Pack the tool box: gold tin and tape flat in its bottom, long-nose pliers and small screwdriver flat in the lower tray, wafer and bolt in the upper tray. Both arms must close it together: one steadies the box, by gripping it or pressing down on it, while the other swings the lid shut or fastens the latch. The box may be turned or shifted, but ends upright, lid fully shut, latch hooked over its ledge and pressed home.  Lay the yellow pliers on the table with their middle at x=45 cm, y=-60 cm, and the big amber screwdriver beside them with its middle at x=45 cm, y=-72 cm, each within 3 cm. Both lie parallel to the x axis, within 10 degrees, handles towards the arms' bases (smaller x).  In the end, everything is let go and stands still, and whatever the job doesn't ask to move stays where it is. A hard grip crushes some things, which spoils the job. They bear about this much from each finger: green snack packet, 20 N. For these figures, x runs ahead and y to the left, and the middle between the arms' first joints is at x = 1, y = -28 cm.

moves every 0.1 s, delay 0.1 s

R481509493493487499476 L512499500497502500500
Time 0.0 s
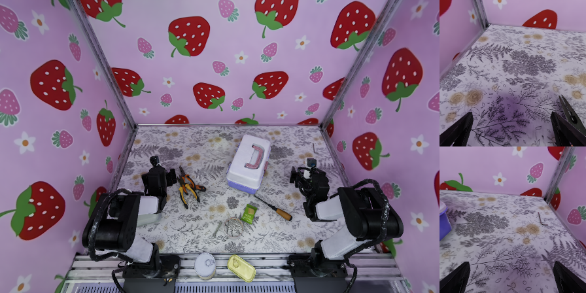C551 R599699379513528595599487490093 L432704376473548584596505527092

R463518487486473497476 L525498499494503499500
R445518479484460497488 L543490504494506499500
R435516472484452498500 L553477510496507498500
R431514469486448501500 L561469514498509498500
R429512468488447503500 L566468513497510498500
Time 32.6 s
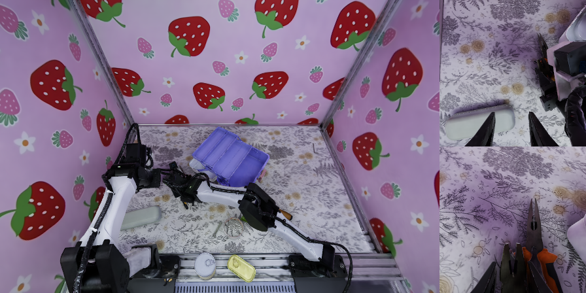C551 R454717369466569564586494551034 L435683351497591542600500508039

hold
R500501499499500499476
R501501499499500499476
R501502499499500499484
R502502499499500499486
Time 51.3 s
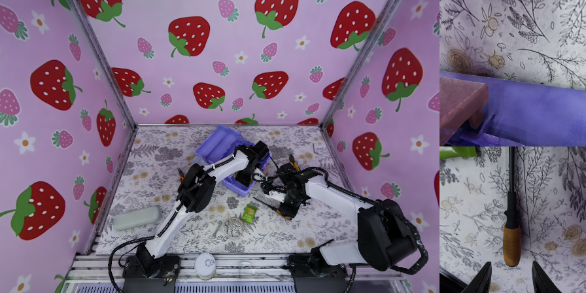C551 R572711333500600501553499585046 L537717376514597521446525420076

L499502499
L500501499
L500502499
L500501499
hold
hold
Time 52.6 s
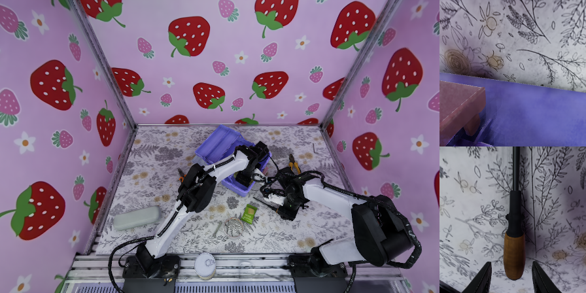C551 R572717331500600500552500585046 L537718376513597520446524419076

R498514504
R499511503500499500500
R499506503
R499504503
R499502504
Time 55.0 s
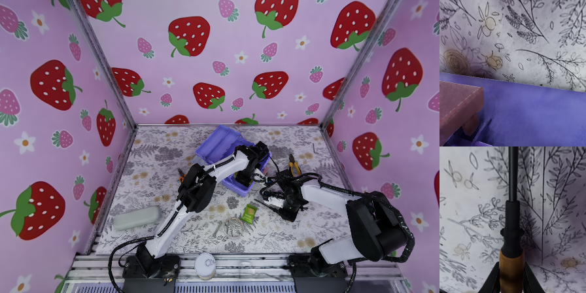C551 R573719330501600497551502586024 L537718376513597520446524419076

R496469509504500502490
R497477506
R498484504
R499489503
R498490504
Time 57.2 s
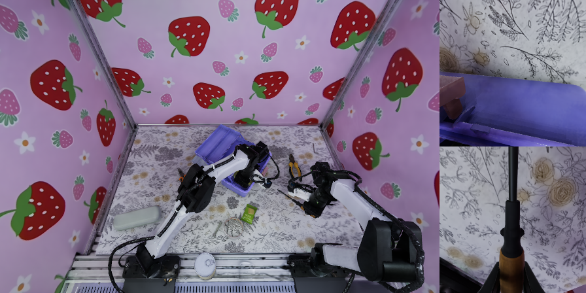C551 R596708334500600500567500575024 L534714372509598516446518418076

R544499570500539500490 L466416488501466492500
R543501568500541500490 L446428488499446490500
R542508565499540500490 L427450487495432490490
R540513561497540501490 L420464494495425490490
R537518555497536501490 L418481501496422490485
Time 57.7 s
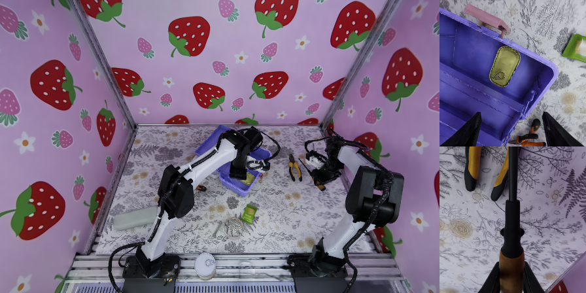C551 R615706365501600503593498536024 L521686366512597520492521403070

R534520550498533501490 L420490503497422491490
R522527533499523501490 L424501509499423490483
R513534519499514501490 L426508516501423489488
R503536504497508501490 L427515524504423489486
R500535499497504501490 L428517529505423490491
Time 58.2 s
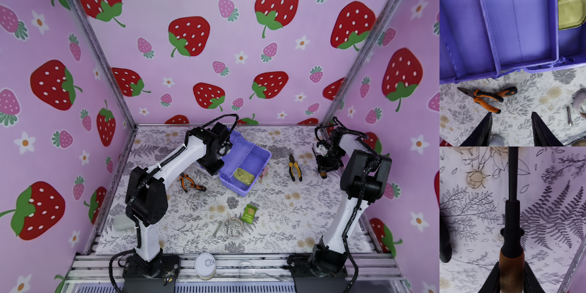C551 R625714382501600502600499506024 L490686367502598518577510438044

R499526499498503501490 L431525535507425490494
R499520497498502501490 L432532538508427491500
R499516498 L440541535507437493500
R499515497 L448548532506447495500
R499515497498502500522 L461551521502462499500
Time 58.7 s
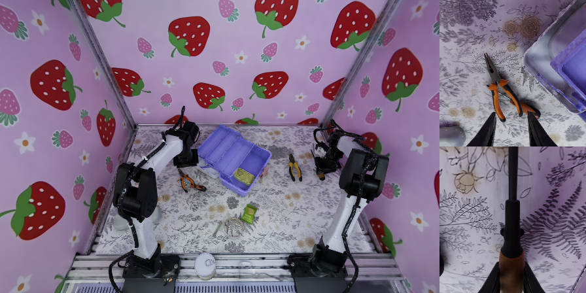C551 R626718382500600502600499505024 L464697379495598520597500522037

R499515496498502500522 L468549511499473501500
R499514496498502500516 L479531506500484502500
R499510497 L485517503501491503500
R500506498 L489508501501495503500
L489507499500497504500
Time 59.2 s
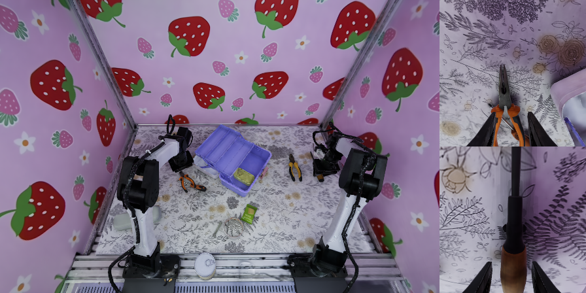C551 R625721382500600501600500503044 L457709383493598518588497548037

L489507498499498504500
L489507497499498504500
L490507497499498504500
L493506497499499503500
L496503499
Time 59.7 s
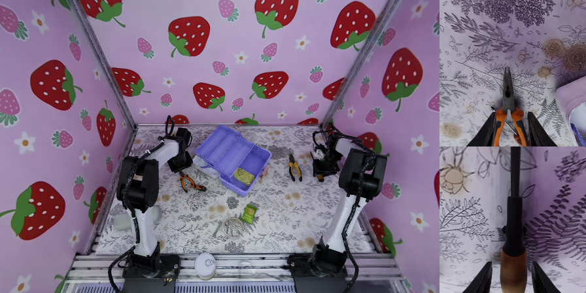C551 R625722381500600501600500503044 L455711383490598518587500550037

L499502500
hold
hold
hold
hold
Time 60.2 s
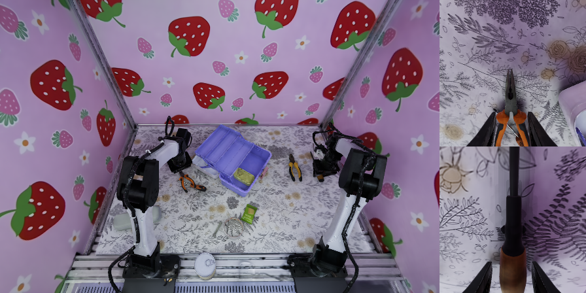C551 R625722381501600500600499503044 L454711383489598518587501550037

hold
L501508500501498499500
L502517500502496499500
L502522500501496499500
L502522502
L502517505
L501514504502500500500
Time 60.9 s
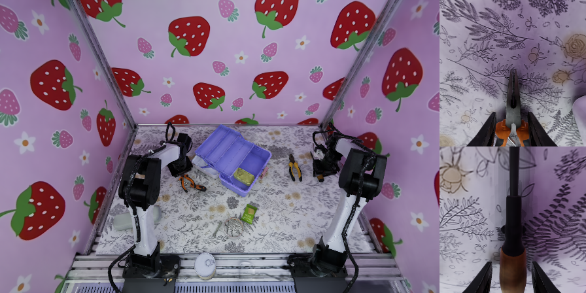C551 R625722381501600500600499503044 L454719381489598516585501552037

L501509504
L501506502501500500500
L501503502
hold
hold
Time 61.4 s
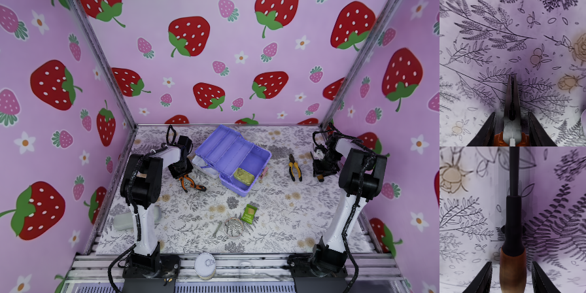C551 R625722381501600500600499503044 L454722382489598517585500552037

hold
L501500500500500500488
L501500500500500500488
L501500500500500500494
hold
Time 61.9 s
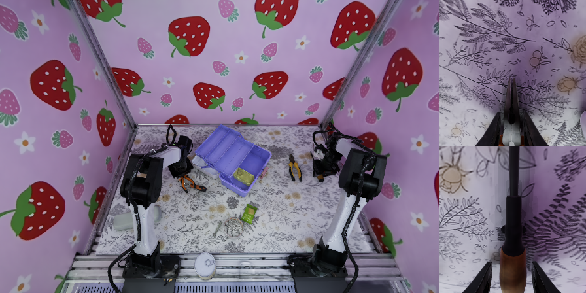C551 R625722381501600500600499503044 L454722382488598518585500552026

hold
hold
L500500499499500500480
L500500499499500500480
L501500498499500499489
L501500497499500499489
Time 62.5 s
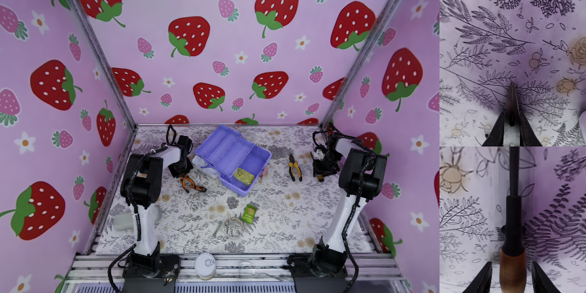C551 R625722381501600500600499503044 L454722383488598519585500553017

L501500497499500500489
L501499496498500500490
L500497495
L499491496498500500490
L499485495
L499478495
L500470499
L502464505503500499490
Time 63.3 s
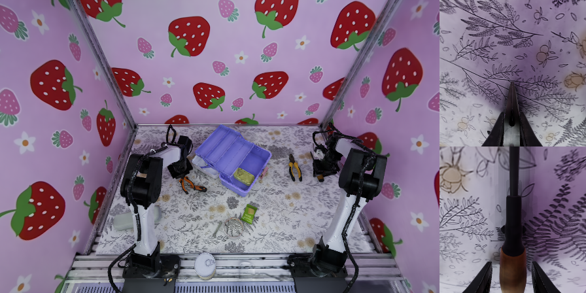C551 R625722381501600500600499503044 L453722380487598513585504553017

L503459512506500498490
L503462514508500498490
L503468512508500498490
L503473509507500498490
L503475509507500498490
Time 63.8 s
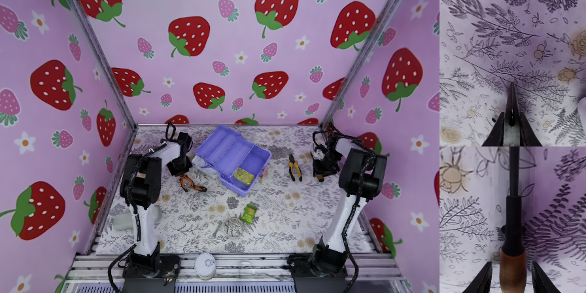C551 R625722381501600500600499503044 L453717380487598511585505552017

L503476511508500498490
L503476512508500498490
L502478512508500498490
L502484508505500498490
L501494504
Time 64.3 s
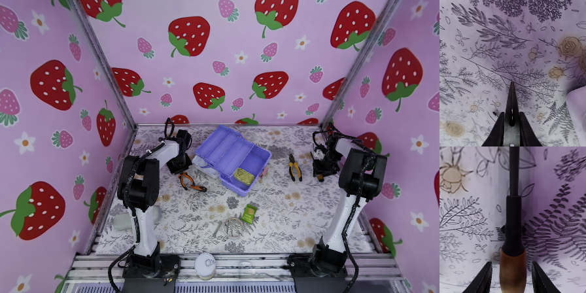C551 R625722381501600500600499503044 L454712381488598516585502553017

hold
L500504500
L500504500
L500503500
L500503500
L500503500
L500503500
L500503500
L500503500
L500503500
L500503500
L500503500
L500502500
hold
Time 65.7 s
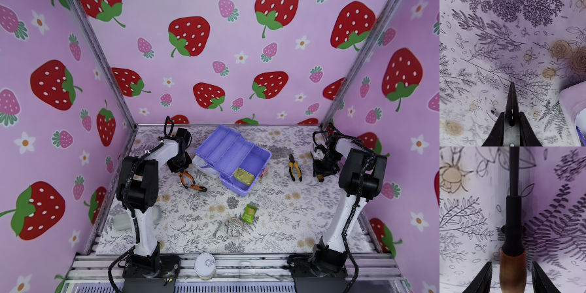C551 R625722381501600500600499503044 L454711382489598517585500553017

hold
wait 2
R499484498498500501500 L506486496499505501490
R498468495497499501500 L513472492497510502490
R488456493501495500500 L523451494498517502490
R479450491505490499500 L531436495499522502490
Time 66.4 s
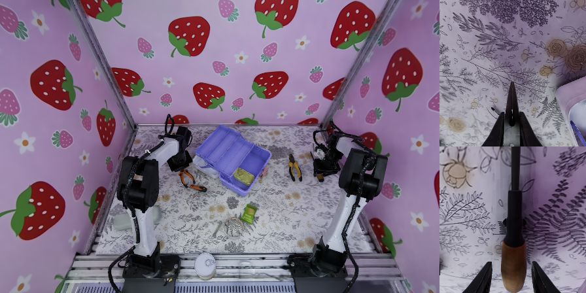C551 R625718381500600499600500503044 L456707383489598517587501549017

R456463475506482499500 L545427501503530502490
R435481463505475500500 L554426504506536502490
R422497453503471501500 L570443508509544503490
R422500455505471502500 L581465512510550504490
R425498459507472503495 L588494513510554507490
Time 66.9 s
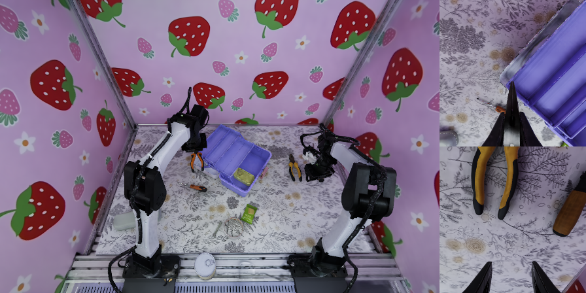C551 R604706365500600503596499529044 L479678389499594534600497509017

R424496459507473504495 L591508516512555508490
R423497460506474505494 L591512519515553506490
R422499458505474506500 L592506525520551503490
R421501457504476506500 L579509526520541500490
R421502456504477507500 L566515524519533498490
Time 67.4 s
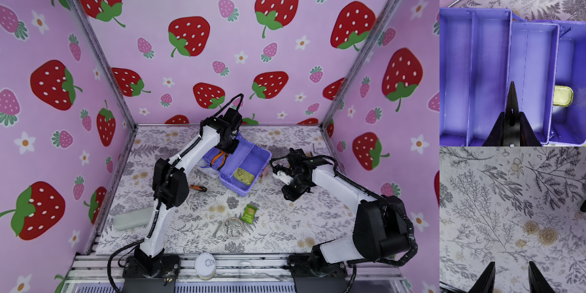C551 R573704344495599510575497566038 L514684394517591538584508446017

R420502456503477507495 L541524518514519497490
R420503456503477508495 L523530514510510497490
R419503455502477508500 L510531508506504498490
R419504455502477508500 L505525505504502498490
R424506459500479507500 L505510506504501497490
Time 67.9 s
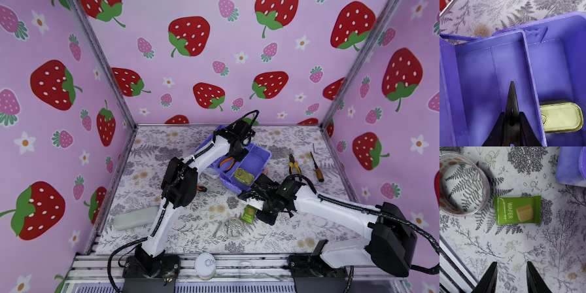C551 R542704322484598510541498591033 L525699396523589540571513431017

R427506465500481508500 L505501506505501497490
R438508475500486507500 L505495507505501497490
R449512479500489506500 L505495506504501497490
R465510488499494504500 L505494505504501497514
R477505496499498504500 L505494505504501497512
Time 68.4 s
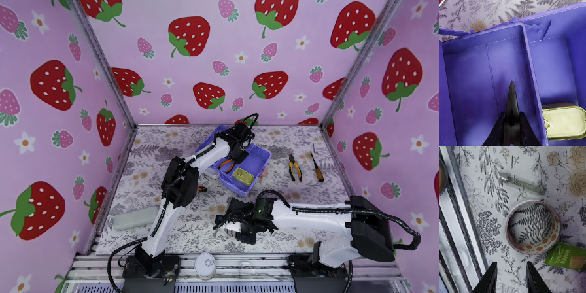C551 R522708307480598505516499599033 L525701396523588540571513431018

R482500501499500504500 L504495505504501498510
R484498502500500504500 L502495502
R485499502499501504500 L501495501
R486500502499501503500 L500496500
R489500502499501503500 L499496499
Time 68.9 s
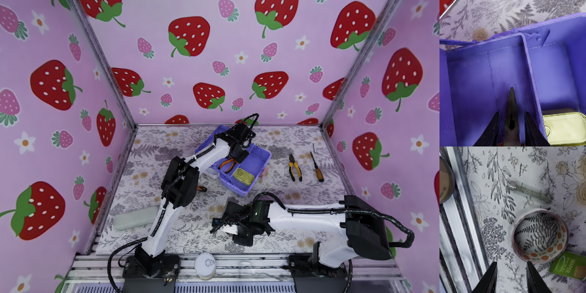C551 R519709307478597505515499599033 L526701398525587543570514430029

R493501500 L499497499
R497500500 L499497499
L499497499
L499497499
L499497499
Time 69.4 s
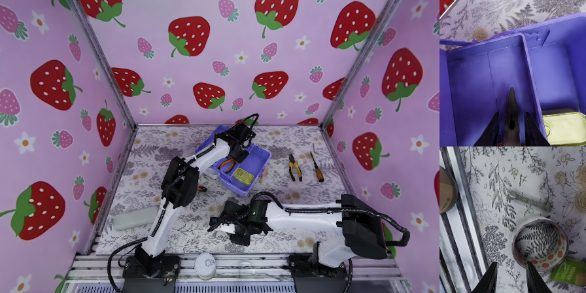C551 R516709307476597504515500599033 L526701398525587543570514430029

L500497499
L499497499
L500498499
hold
hold
L499501498
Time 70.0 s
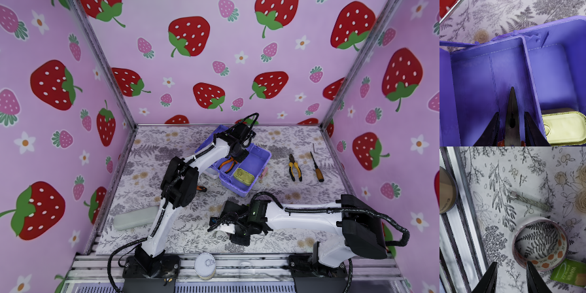C551 R516709307476597504515500599033 L526700398526586543570514430029

L500501499
R497509502501500501500
R494517504
R495523504
R499526502
R502524500
R502521500
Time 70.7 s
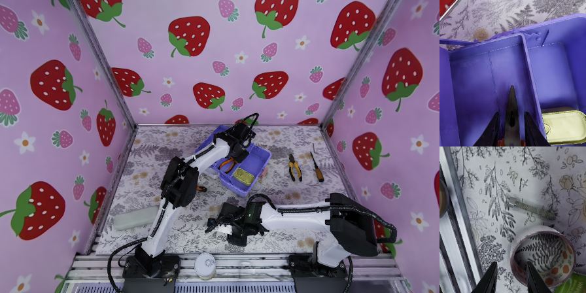C551 R514714308475597504515500599033 L526700398525587543570514430029

R502518500
R503517500
R504515499500500499500
R505513498
R506510498
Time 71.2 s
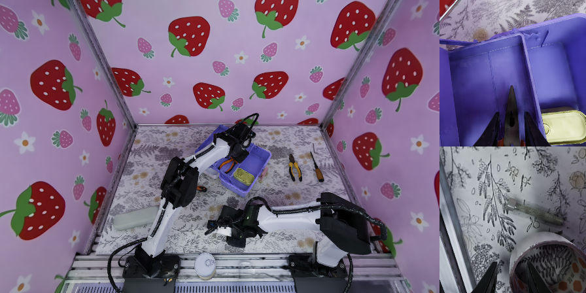C551 R513719308474597504515500599033 L526700397525587543570514430029

R507508498
R507507498
R507506498
R507506498499500497482
R507505499499500497482
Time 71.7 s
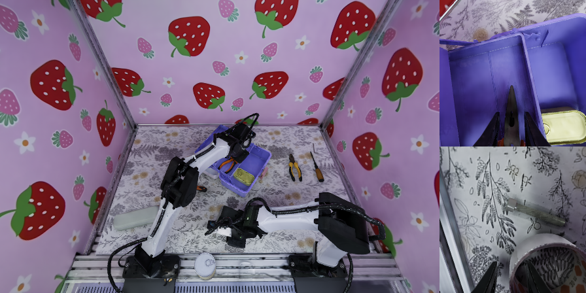C551 R514720308474596504515500599029 L526700397525587543570514430029

R504503499500500498490
R504502499
R503501499
R502500500
R501500501500500499486
